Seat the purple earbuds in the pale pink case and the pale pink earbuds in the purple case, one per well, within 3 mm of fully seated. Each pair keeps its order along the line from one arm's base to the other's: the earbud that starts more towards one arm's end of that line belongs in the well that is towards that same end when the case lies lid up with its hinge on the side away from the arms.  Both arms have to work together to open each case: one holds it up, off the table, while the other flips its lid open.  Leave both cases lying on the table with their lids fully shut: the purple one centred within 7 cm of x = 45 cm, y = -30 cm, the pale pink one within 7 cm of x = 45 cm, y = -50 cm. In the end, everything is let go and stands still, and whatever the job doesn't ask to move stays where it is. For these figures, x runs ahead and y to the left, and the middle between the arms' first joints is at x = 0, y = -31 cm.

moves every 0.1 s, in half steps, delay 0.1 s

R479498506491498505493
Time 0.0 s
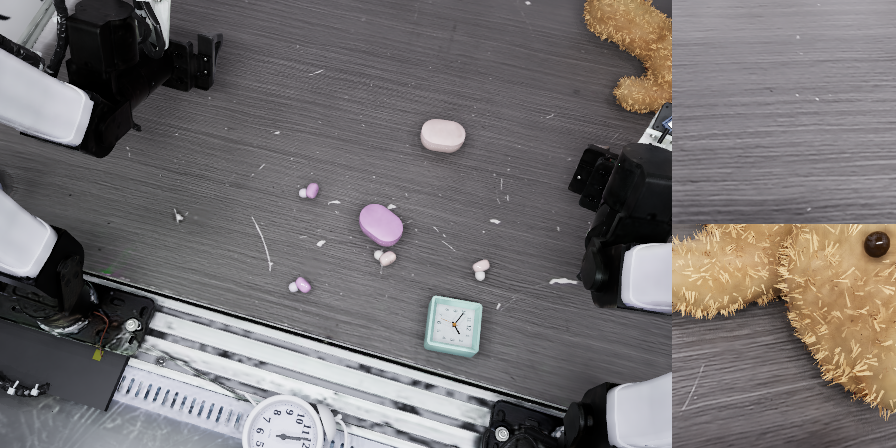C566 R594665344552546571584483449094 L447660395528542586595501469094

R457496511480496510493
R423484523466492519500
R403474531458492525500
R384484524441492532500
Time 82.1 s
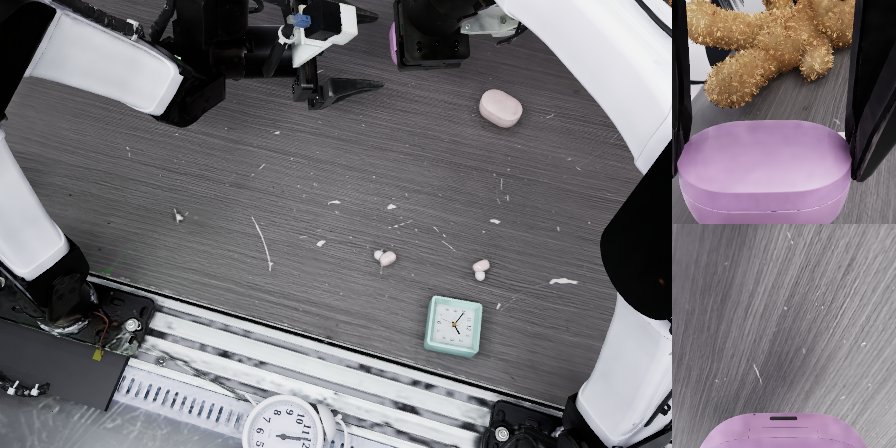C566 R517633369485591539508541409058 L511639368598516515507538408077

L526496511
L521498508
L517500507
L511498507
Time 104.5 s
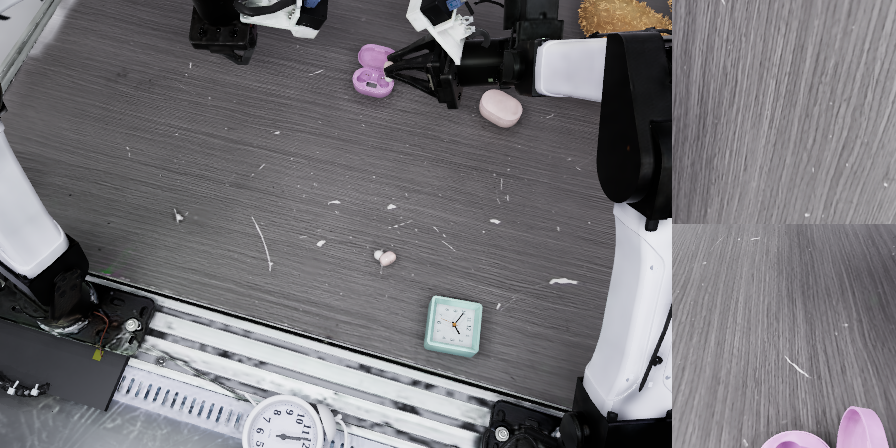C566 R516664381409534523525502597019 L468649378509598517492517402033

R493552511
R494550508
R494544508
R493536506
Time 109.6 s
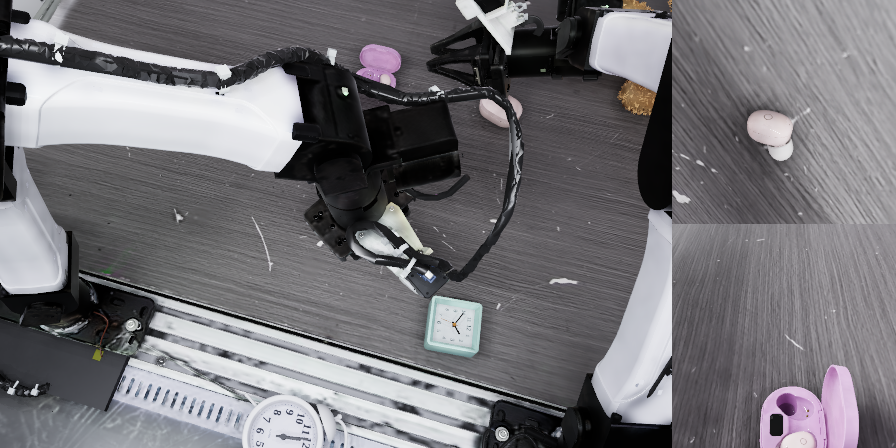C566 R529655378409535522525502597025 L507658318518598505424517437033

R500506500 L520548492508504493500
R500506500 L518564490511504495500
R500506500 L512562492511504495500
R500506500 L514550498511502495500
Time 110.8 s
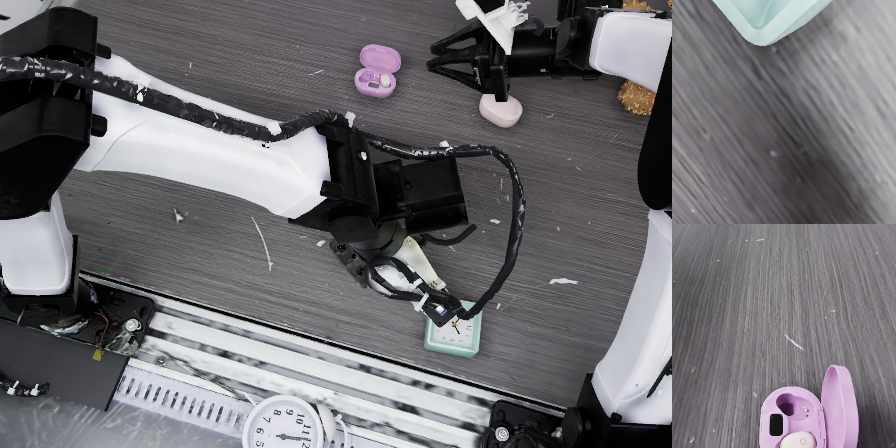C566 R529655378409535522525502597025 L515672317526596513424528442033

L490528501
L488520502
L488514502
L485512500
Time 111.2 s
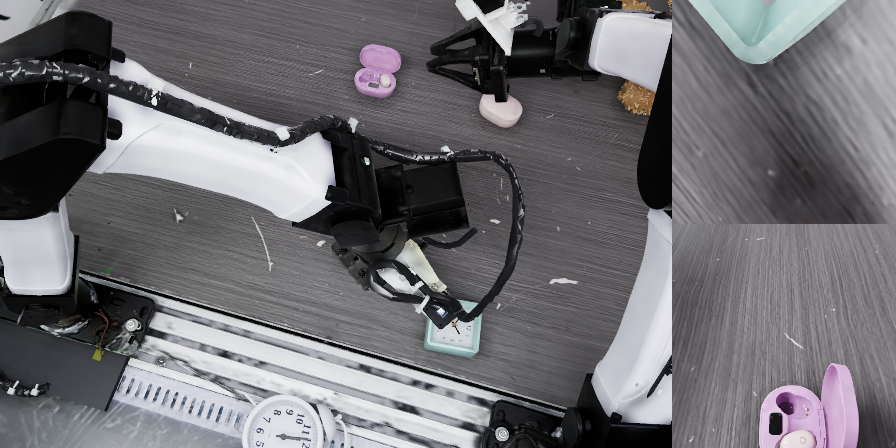C566 R529655378409535522525502597025 L515674317526596513423528442033

L485514500
L485514500501500504495
L488510502501500502495
L494504500500500500494
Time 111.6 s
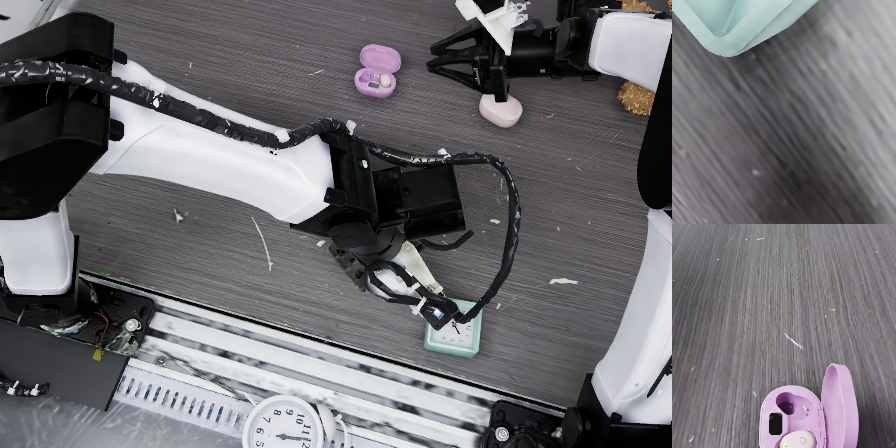C566 R529655378409535522525502597025 L514675317524596513423527442029

L498502501500500500494
L498500501500500500494
L498498501500500500494
L498498501500500500494
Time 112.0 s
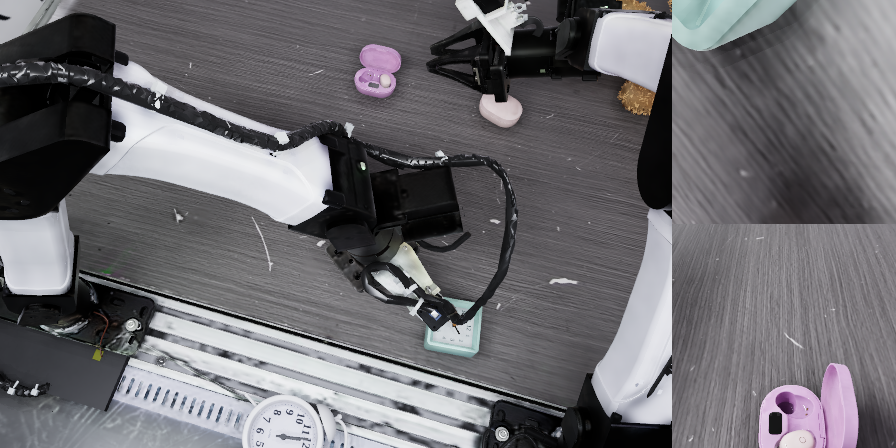C566 R529655378409535523525502597025 L513676317524596513423527442020

L500498500500500500494
L500498500500500500494
L500498500500500500495
L500498500500500500495
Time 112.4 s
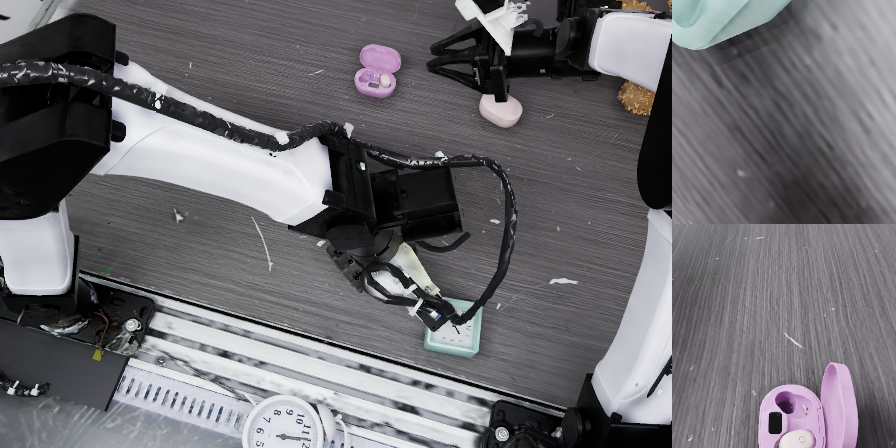C566 R529655378409535523525502597025 L513676317524596513423527442019

L500498500500500500507
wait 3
L501476502498500499500
L499454502496498499500
L493422519480492498500
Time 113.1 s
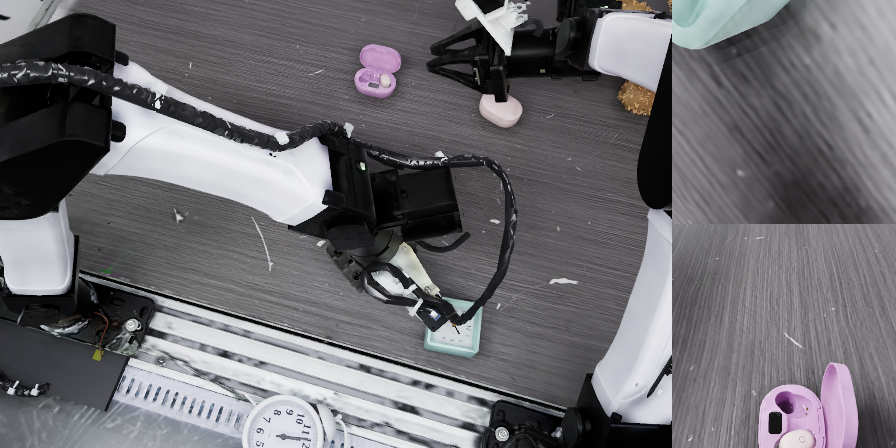C566 R529655378409535523525502597025 L512675317523596513422526443019

L493388533465486494500
L488370558450480486500
L476370566443480484500
R493504498498512501540 L460396568438484481500
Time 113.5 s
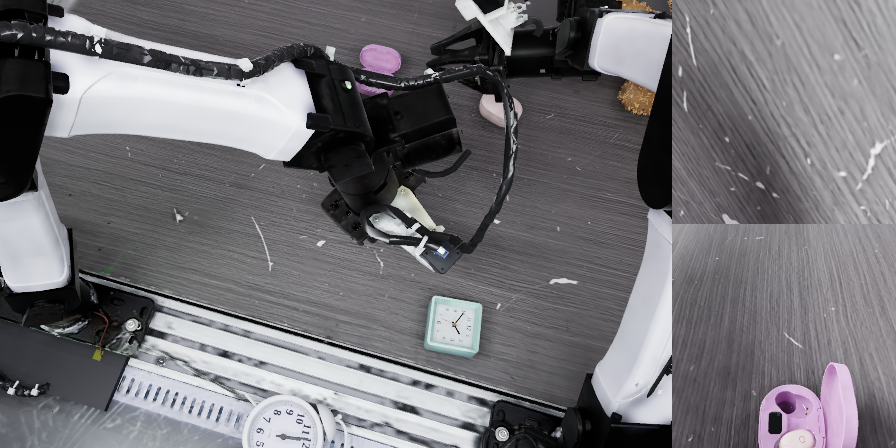C566 R529655378409535523525502597025 L511658329528596501433521429019

R488508495498524499540 L457416572435488478500
R481506493497542497533 L455444578434488470500
R471474509507556494513 L461460585436490461500
R463450524515570493507 L468478587440490453500
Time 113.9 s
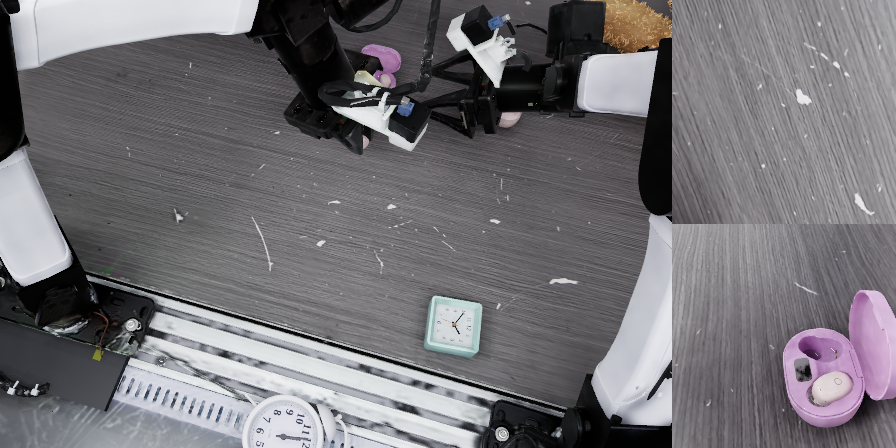C566 R527667370414542531539514591076 L502649349541589482447508416019

R465444536519580492500 L475486591443490448500
R470450540517590495500 L480488592449488440500
R477454540517596495500 L483486597455486432500
R483454541518600497500 L487506594462482428500
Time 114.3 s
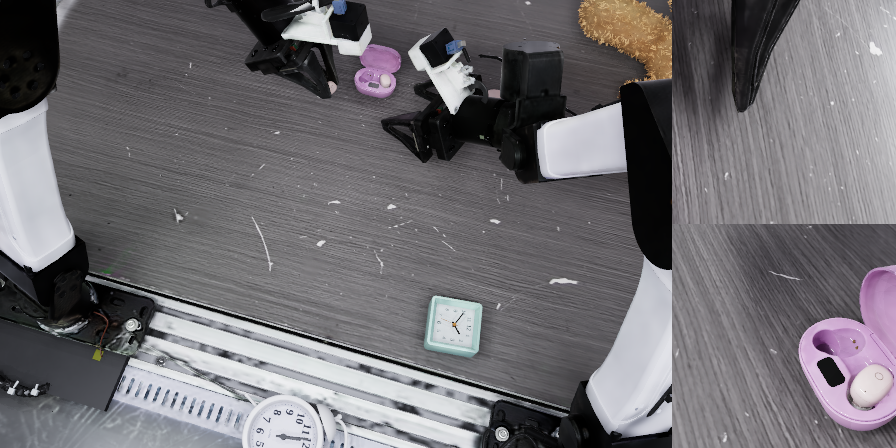C566 R517669367434550555568510572077 L493652369562572470459497409019

R489450539520602496500 L492526592467480424500
R494446537520604498500 L500538577476482426500
R499446532520604498500 L504542561481482430500
R504450526519606501500 L506528542488488441500
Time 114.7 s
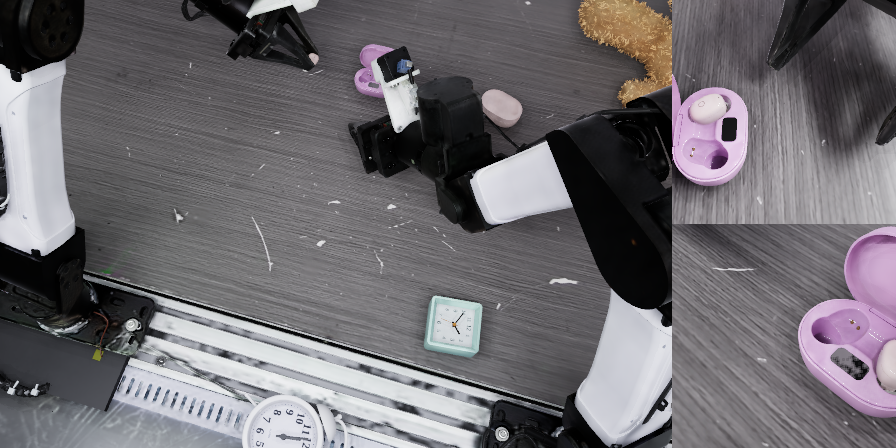C566 R509672366466555576592502540077 L489663383583548472471495404019

R503456522517604501500 L510510533491490450500
R506466521513598500500 L513490523495496462500
R514484511508590498500 L513482509494498473500
R524490503505574496500 L510484499492500480500
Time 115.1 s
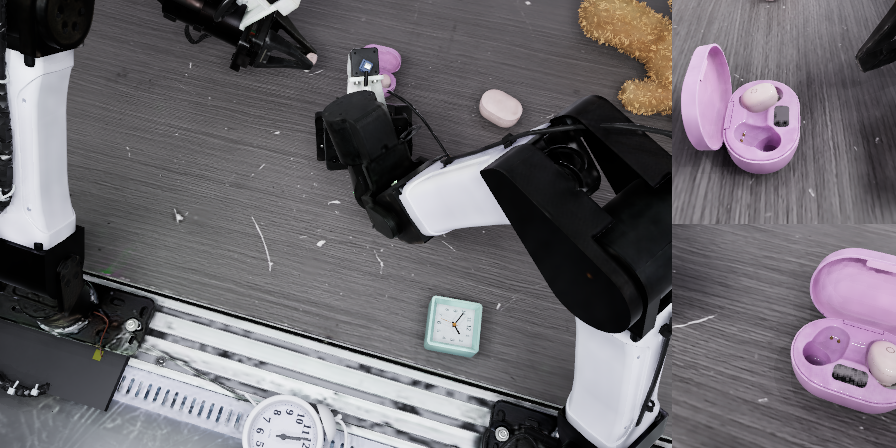C566 R503669367500553585600500500077 L489666388590536476475499403019

R525490499505558496500 L505488494491502484500
R527486498508540498500 L504488493490502486500
R520482502508526498500 L504488493490502486500
R512478505510518499500 L502490493490502488500
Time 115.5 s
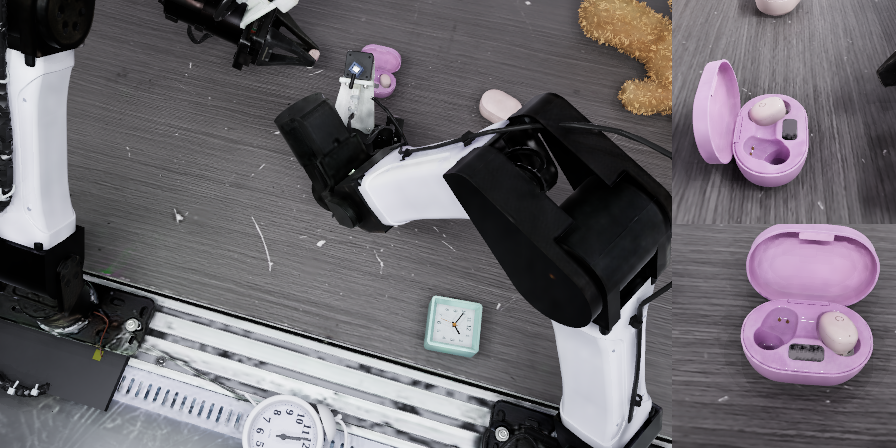C566 R506671366518554582598497481077 L490665388591533476475499403019

R505474509511512501500 L501494496493502492500
R499472511511510501500 L501496498496500495500
R497472511511508501500
R495474510509506502500
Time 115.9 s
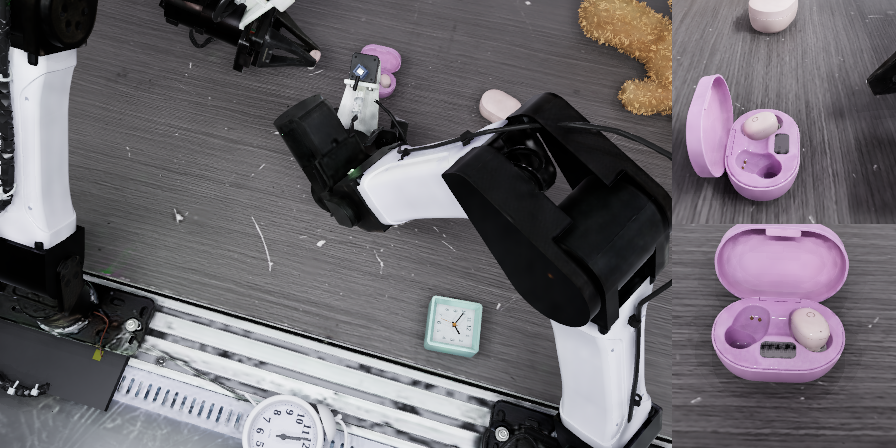C566 R507670367521552583597497477077 L490664387592528474474496403019

R497484505507504502500
R501492502
R501496502
R499496502
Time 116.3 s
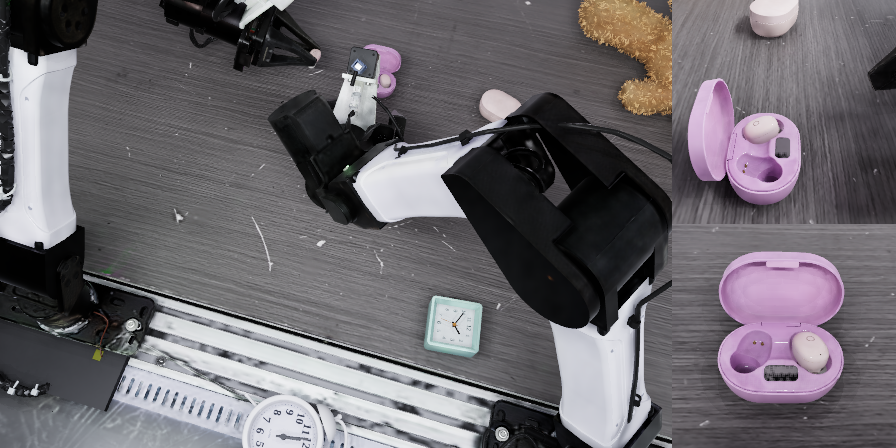C566 R506669367523550583597498475077 L490664387593528474474496403019

hold
hold
hold
L518500497502502499500
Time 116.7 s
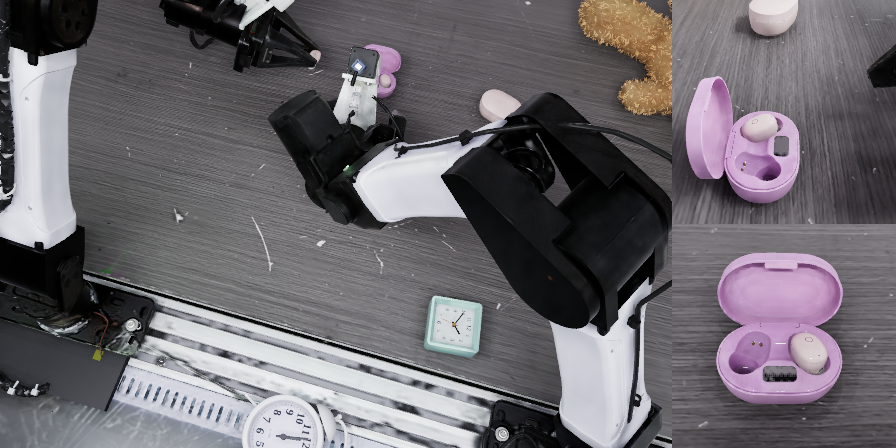C566 R506668367523550583597498475077 L490664387593528474474496403019

L535502492503504497500
L555504488503504495500
L571504485503504495500
L557500493505502494500
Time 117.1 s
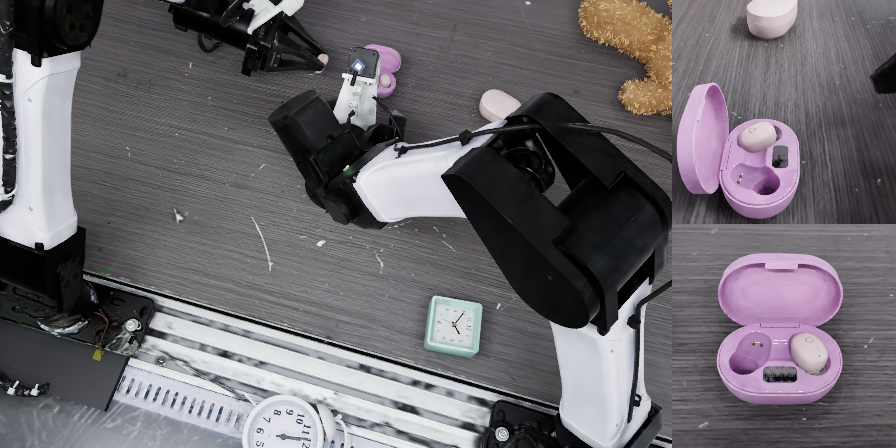C566 R506668367523550584597498475077 L496666384592527473473495404019

L549496504505500496500
L543498512506498498500
L539502513
L537508512
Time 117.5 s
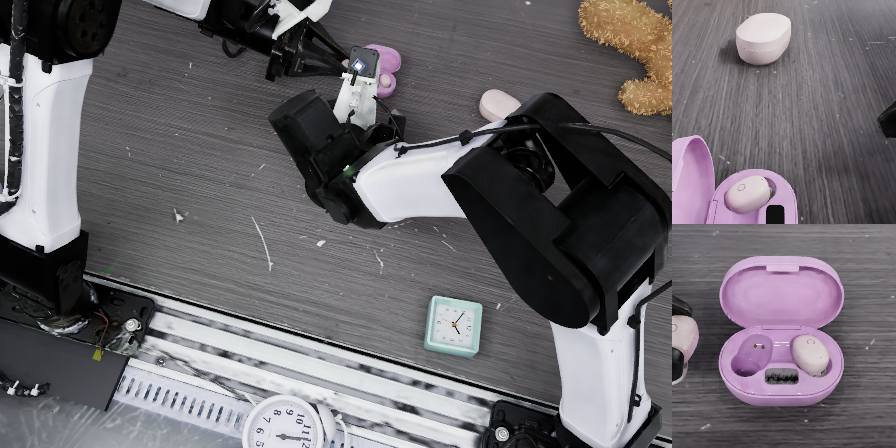C566 R506668368523550584597498475077 L502665384593525472472497404019

L532514509
L526520511
L521526515503496503500
L519528515506496505500
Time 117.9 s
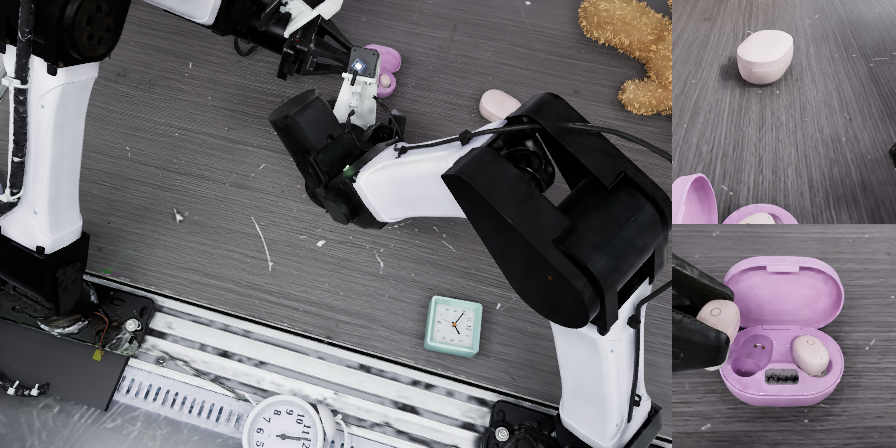C566 R506668368523550584597498475077 L506664383593524471471497404019

L517528516506496505500
L515528516506496505500
L513530517507496504500
L514532519507496504500
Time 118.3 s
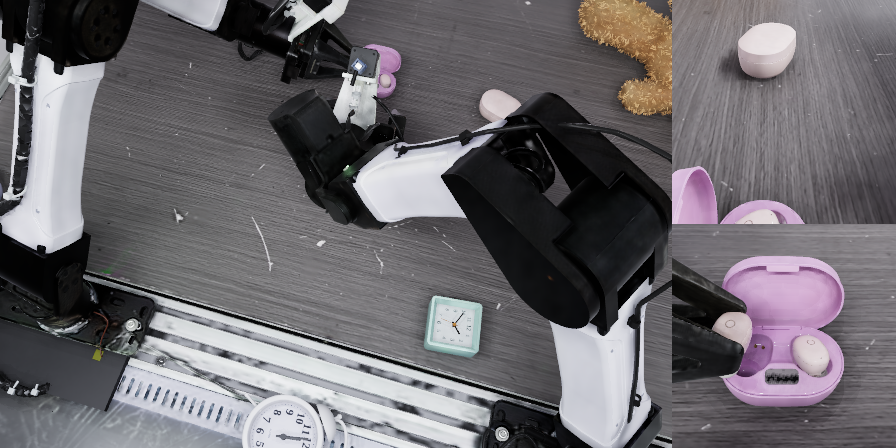C566 R506668368523550584597498475077 L506667384593524471471496404019

L514532519507496504500
L513524517507496502500
L512516517509496502500
L511516516507496504500
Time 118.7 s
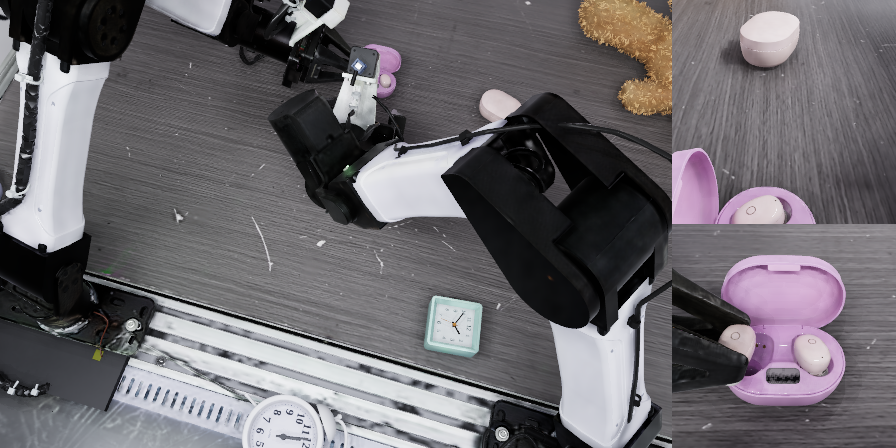C566 R506668368523550584597498475077 L507669384593523471472496404019

L510516514507498504500
L510518514506498505500
L510518514506496505500
L507516510506498505500
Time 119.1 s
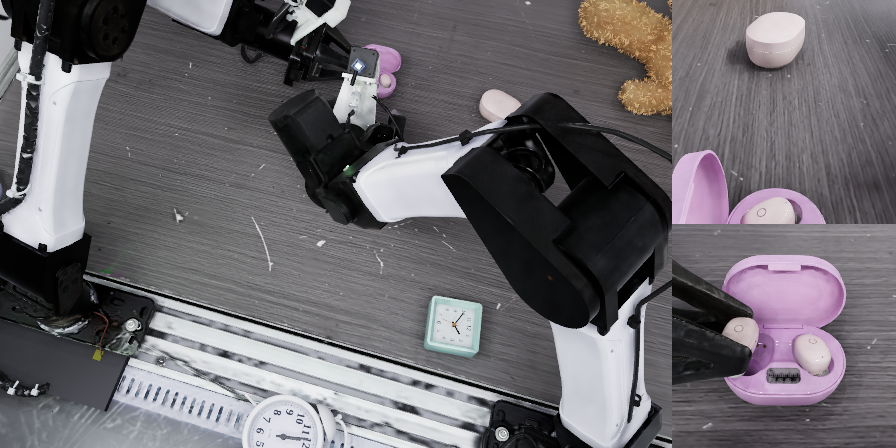C566 R506668368522550584597498475077 L507669385593524472472497404019

L504514505
L502508506
hold
hold
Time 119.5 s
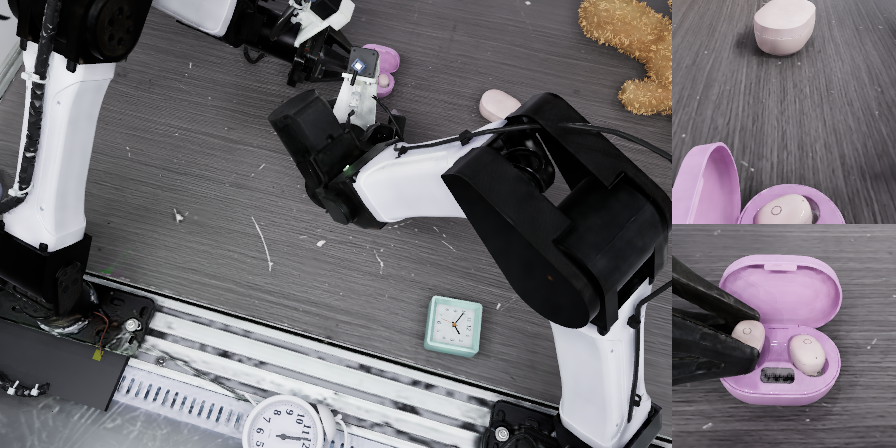C566 R506668368522550584597498475077 L508671386593526473473498404019

hold
hold
L499498496498500499514
L498496494498500499507
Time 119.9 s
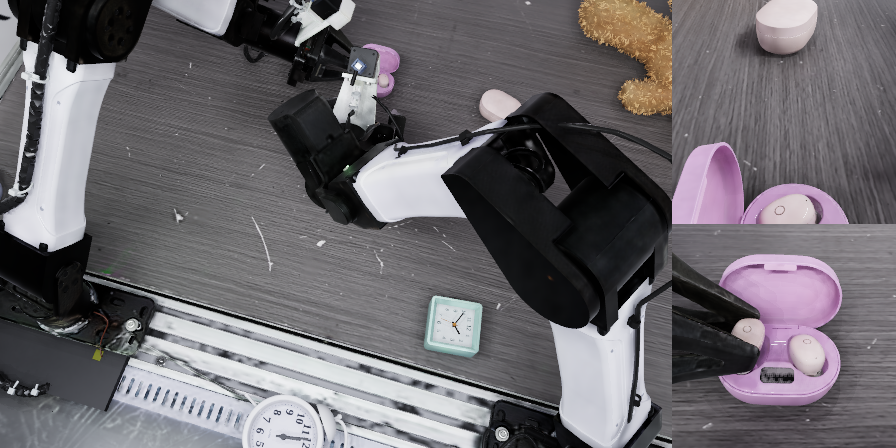C566 R506668368522550584597498475077 L508671386593526473473499404024

L498496494
L498496492
L488486495
L478480496
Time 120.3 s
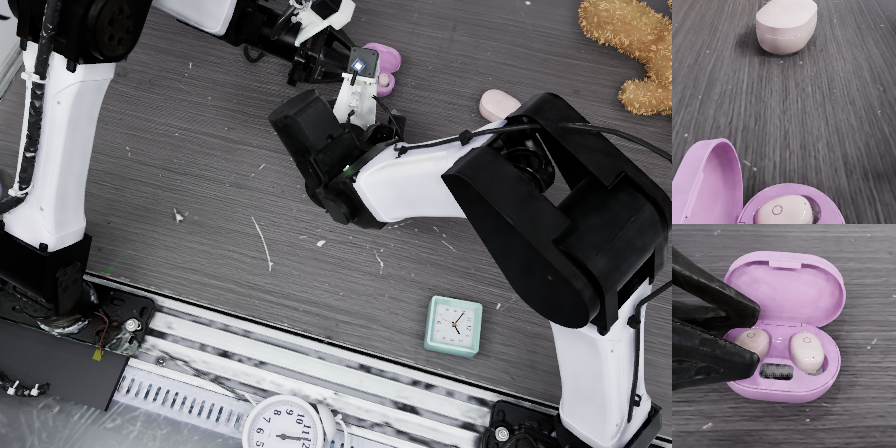C566 R506668368522550584597498475077 L508671386593526473473498404026

L464468498
L453454497
L448444501496498499500
L451436502496498499500
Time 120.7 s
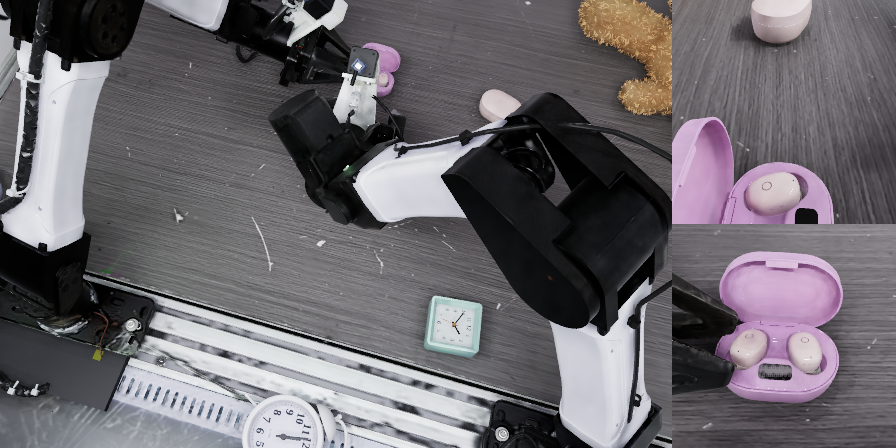C566 R506668368522550584597498475077 L503671386592528474474495404026

L465436515482492503495
L475442526471486509495
L490452545458480515494
L500462556448472522494
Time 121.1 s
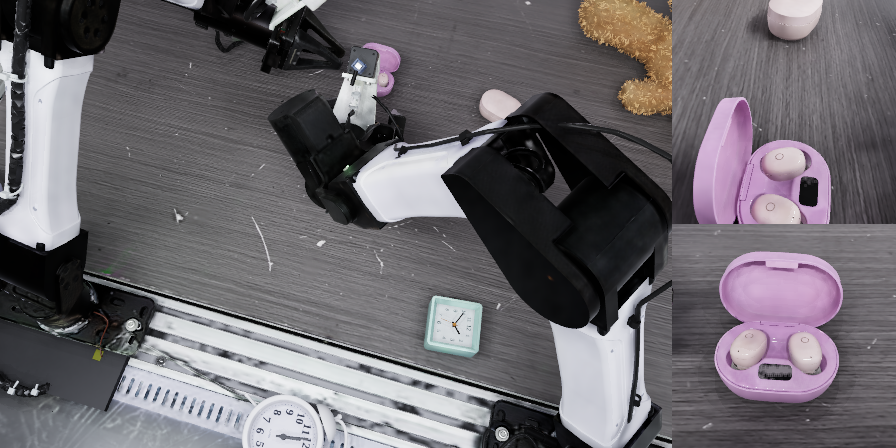C566 R506668368522550584597498475077 L499666390592530476480484403020

L511470564439468527494
L516490560432466531494
L528510546427464535494
L538522530423462536495
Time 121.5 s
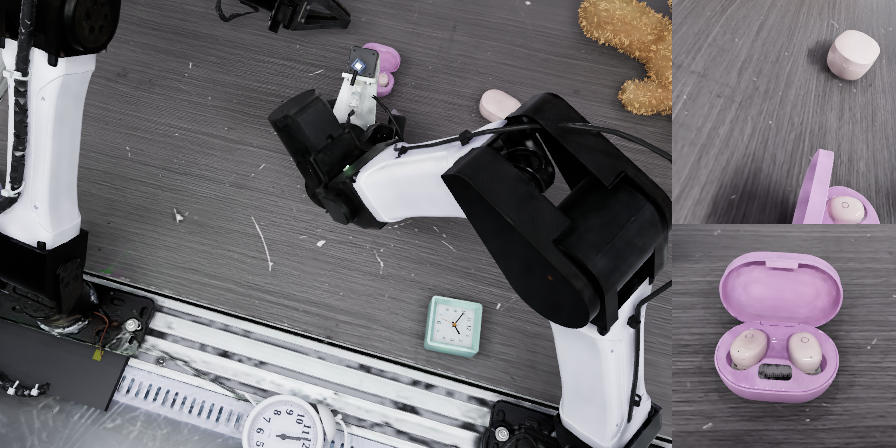C566 R506668368522550584597498475077 L502660402592536482498460408011

L547524509425462535495
L556520491429464534495
L550518485438466529500
L543514489445468527500
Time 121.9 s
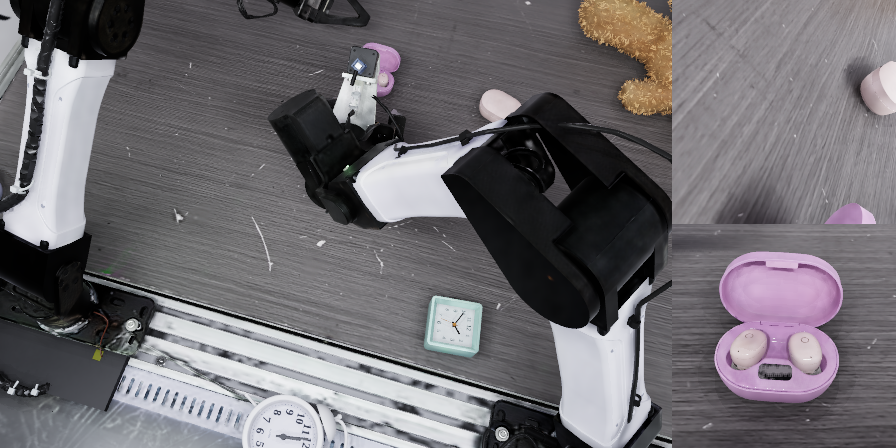C566 R506668368522550584597498475077 L511663401587545482519434428000

L527512498458474521500
L518508505469478516500
L508504506480484510500
L503502503487490506500
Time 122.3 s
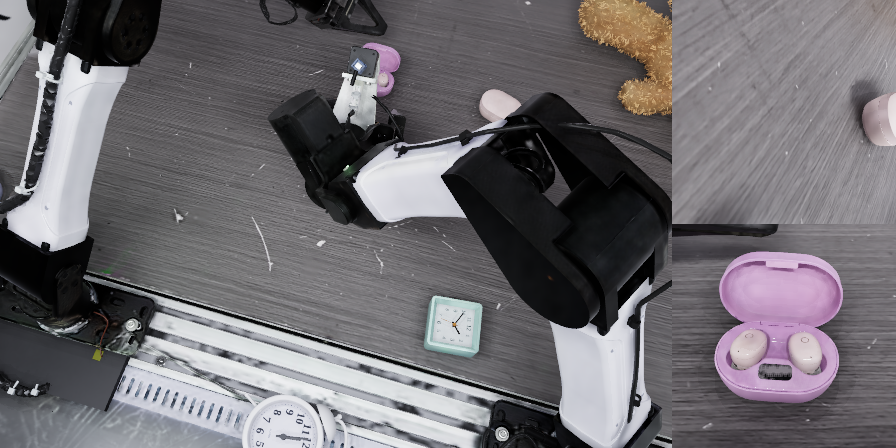C566 R506668368522550584597498475077 L515665400585550483533425443000

L501500504492494502500
L501498504
L503496503
L503496503
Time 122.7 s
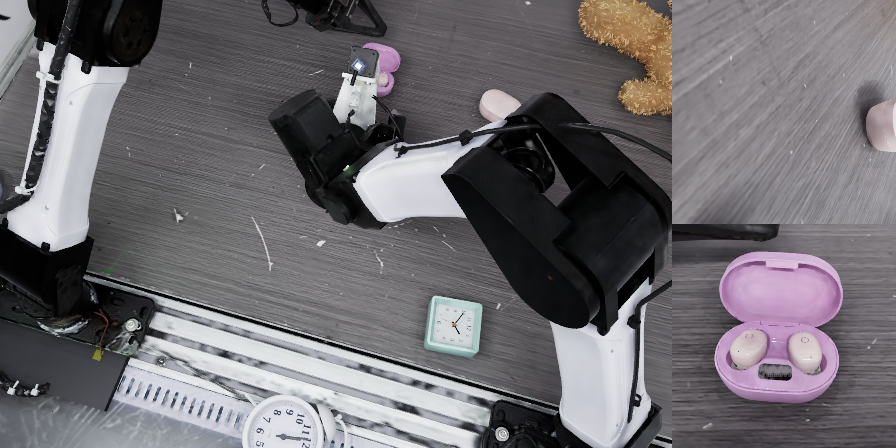C566 R506668368522550584597498475077 L514665400585551483535423446000

L503496503
L503498503
hold
hold
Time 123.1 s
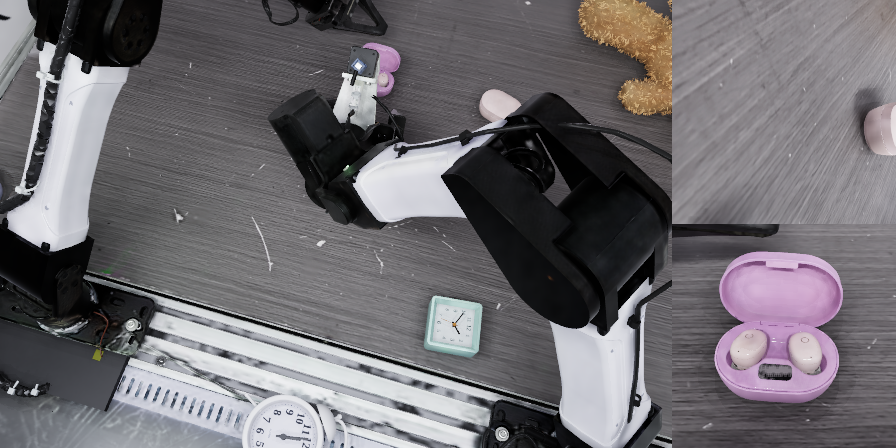C566 R506668368522550584597498475077 L515665400585550483535423447000

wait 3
R502506514500502500500
R504512526500506500500
R504522547502510501500
R513544559500514500500
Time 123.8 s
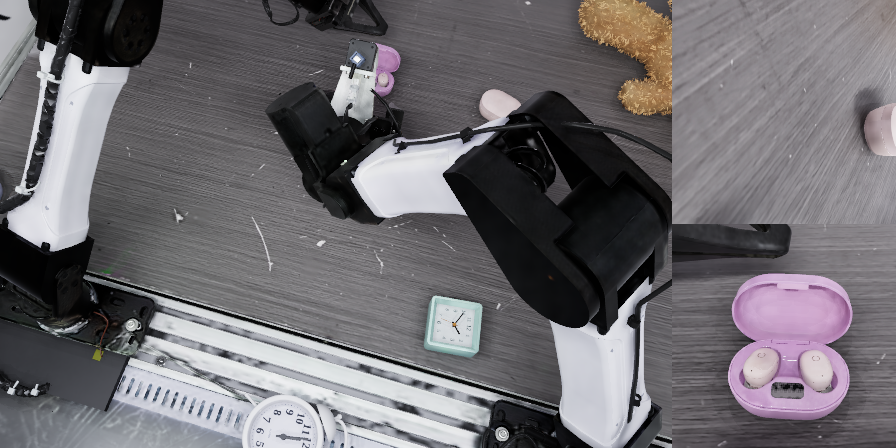C566 R504665372522548585596502474077 L515665400585550483535423447000

R523566556494512495500
R527570548494508495500
R521556535495504497500
R512546526
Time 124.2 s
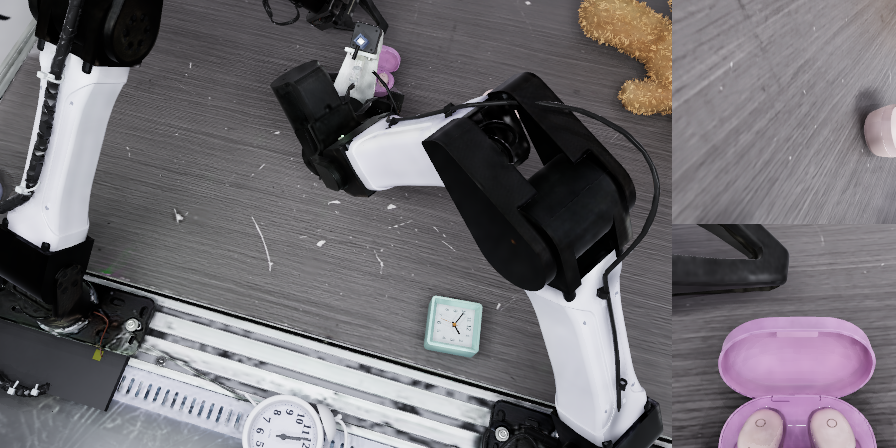C566 R508672380528548583595501468077 L515665400585550483535423446000

R503534516
R498528507
R499528502
R500528500
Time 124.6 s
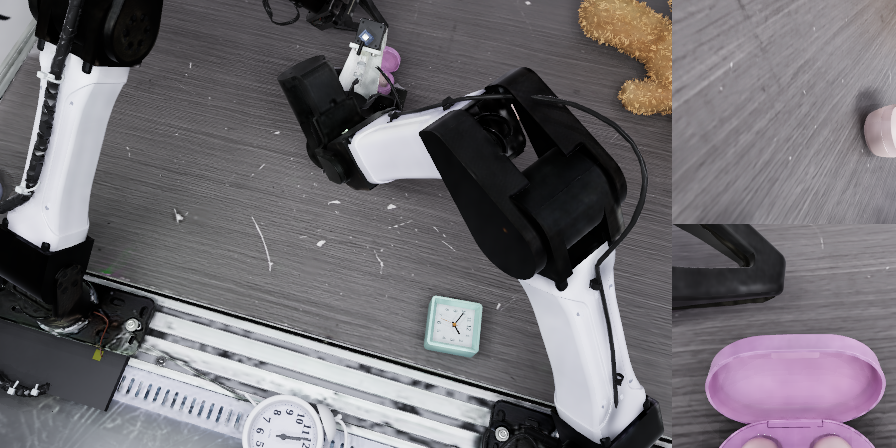C566 R508672382527548583595502468077 L515665400585550483535423446000

R502528499497498497492
R502530499496498495492
R502526499497498497484
R504518499497500497484
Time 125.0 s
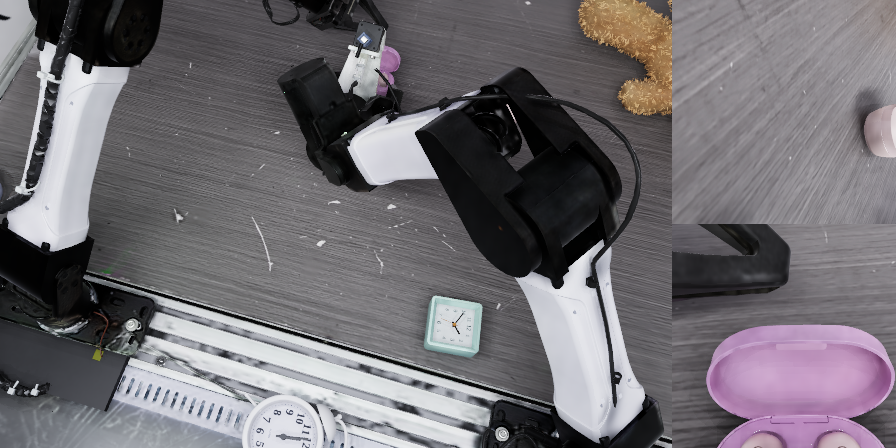C566 R508675382527549583595501469064 L515665400585550483535423446000

R502506499500500500484
R502500499500500500490
R502500499500500500491
R502500499500500500492
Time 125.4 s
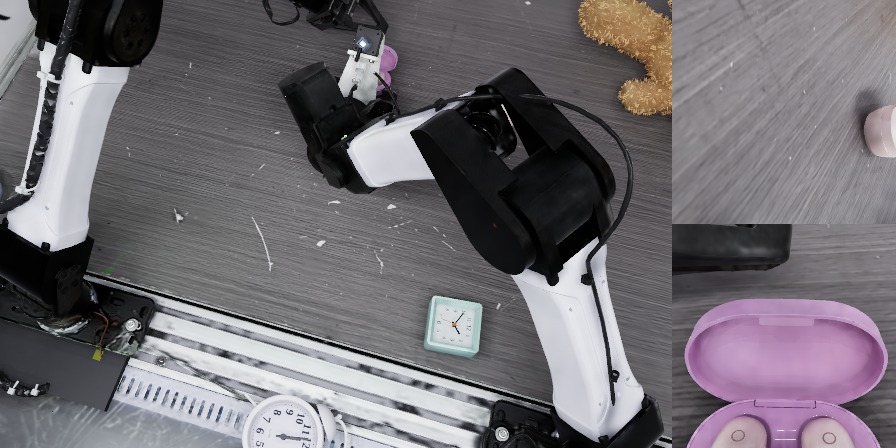C566 R508676382527549583595500469055 L515665400585550483535423446000

R502500499500500500492
L496500487
L492502473497502503500
L488502462495502504500
L485494457493502504500
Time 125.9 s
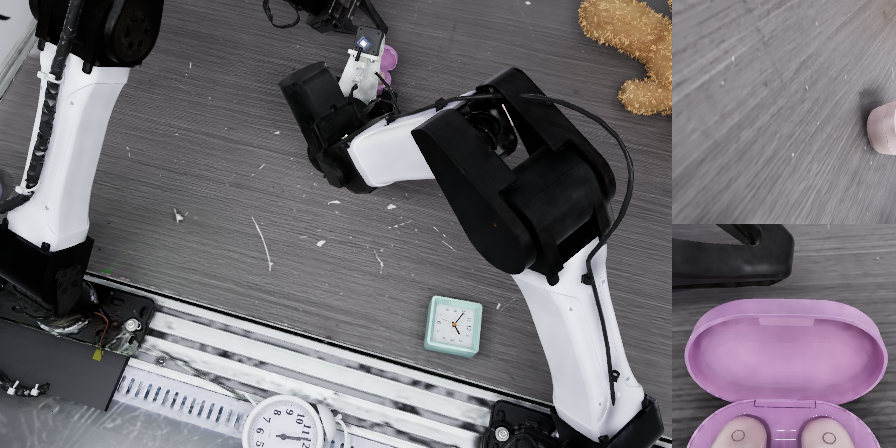C566 R508676382527549583595500469055 L515668398584551482535423447000

L485482458495502504500
L487470462498502501500
L487468462498502501500
L486476460497502503500
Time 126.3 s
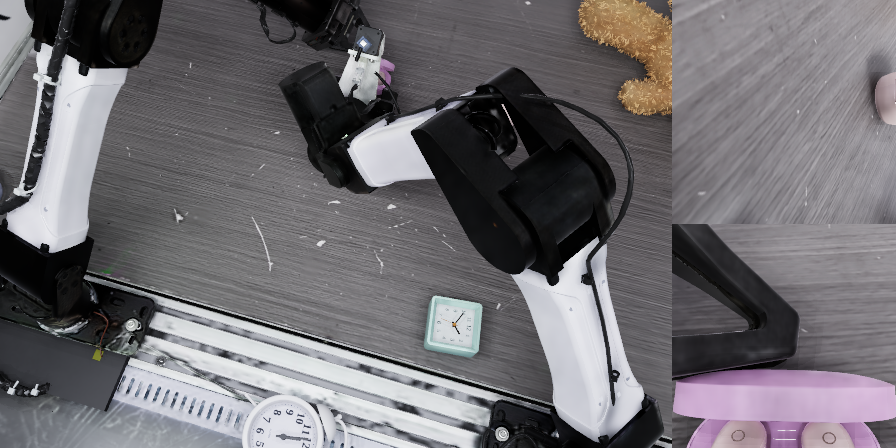C566 R508676382527549583595501469055 L513669393583552479537422450000

L489484464
L489492464493502504500
L490500467493502504500
L489504472493502504500
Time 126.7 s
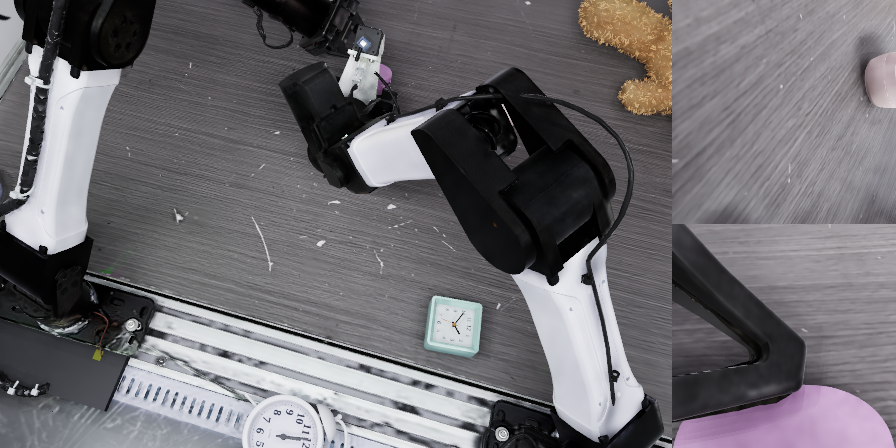C566 R508676382527549583595500469055 L513669390583552478537421450000

L488506474491500505500
L488510474491500505500
L488510474492500507500
L488508474490500507500
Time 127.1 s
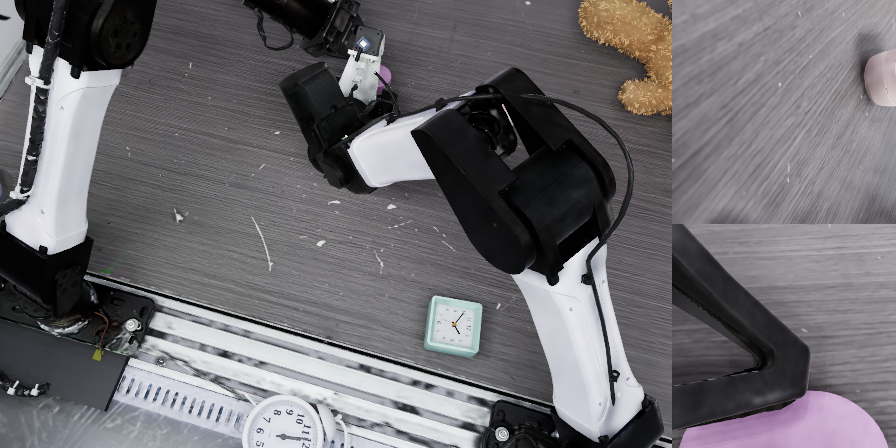C566 R508676382527549583595501469055 L513669390583552478536421450000

L486508475490500507500
L486508475490500507500
L488500474492500507500
L488492474493500504500
L490488480495500504500
